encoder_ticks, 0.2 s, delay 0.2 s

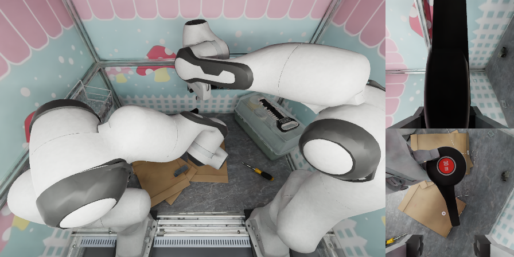R joints 57 -1 -21 -106 0 105 -37, 447 28 429, 1 1 -100, 88 48 1, 50. L joints 3 -7 -62 -149 73 87 -10, 356 126 302, 67 74 -3, -3 -2 -100, 26. Camera -127 37 887, 63 0 -78, 0 -100 -1
2701,2036,1812,846,2044,3242,1632,50,2085,1972,1345,353,2873,3042,1935,26

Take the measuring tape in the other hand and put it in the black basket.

2702,2031,1813,836,2042,3247,1634,50,2062,1861,1395,316,2944,3164,1971,0
